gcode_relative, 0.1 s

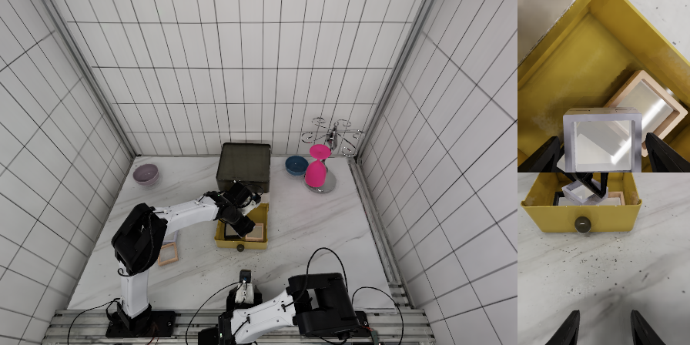R 89 -24 71, 79 -5 -62, -6 -100 0, 50. L 333 -1 58, 24 -27 -93, -75 -66 0, 81. Camera -127 -62 902, 65 0 -76, 0 -100 0

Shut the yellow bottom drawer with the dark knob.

T1 G91 G1 X0.0 Y0.0 Z0.0 A0.0 B0.0 C0.0 S50.1
T2 G91 G1 X-0.4 Y-0.5 Z-0.3 A0.0 B0.0 C0.0 S81.5
